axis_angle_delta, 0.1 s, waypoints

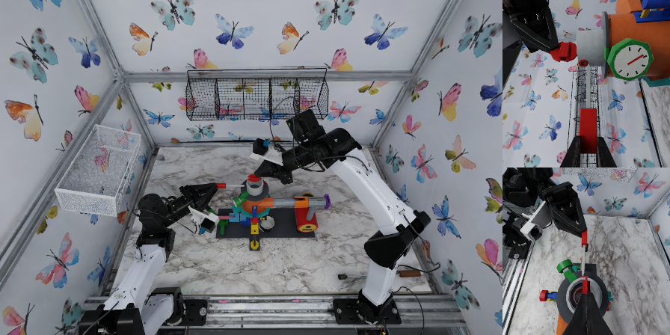R 300 36 345, 4 79 -61, 100 1 8, 2. L 292 177 284, 59 -81 4, 7 0 -100, 16. Camera -114 60 881, 63 0 -77, -1 -100 0

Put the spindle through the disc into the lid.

right position: 0.0 0.0 0.0; rotation: -0.37 0.79 0.48 0.1; gripper: 0.0
left position: 0.0 0.1 0.7; rotation: -0.16 -0.67 0.73 1.3; gripper: 0.0
